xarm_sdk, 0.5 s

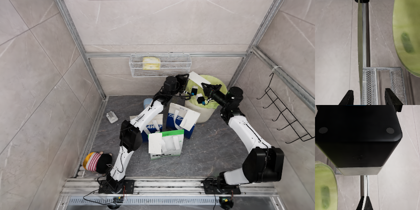R 458 -201 393, 81 58 7, -7 -3 100, 1. L 523 -116 391, 75 -66 1, 1 0 -100, 40. Camera -122 62 887, 65 1 -76, 0 -100 -1
right.set_servo_cartesian([458.3, -201.5, 392.7, 85.7, 1.1, 125.7])
right.set_gripper_position(6)
left.set_servo_cartesian([522.9, -115.5, 390.8, -89.2, 0.4, -131.6])
left.set_gripper_position(365)

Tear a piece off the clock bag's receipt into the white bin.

right.set_servo_cartesian([461.5, -223.8, 382.0, 95.6, -17.1, 118.4])
right.set_gripper_position(0)
left.set_servo_cartesian([497.9, -95.3, 393.9, -89.4, -15.9, -132.2])
left.set_gripper_position(375)
